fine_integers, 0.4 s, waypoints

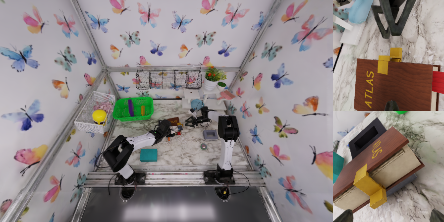R 410 -123 84, -1 92 -38, 80 -22 -56, 79. L 328 -2 135, 62 -56 -55, -76 -26 -59, 0. Camera -124 59 888, 64 0 -77, 0 -100 0
40988,-12344,8368,-17950,-9020,-5921,7875,32761,-172,13465,-19829,18962,-14692,0

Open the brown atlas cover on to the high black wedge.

39556,-12811,8859,-16493,-14248,-8787,5593,33428,-949,12842,-20028,18570,-14729,0
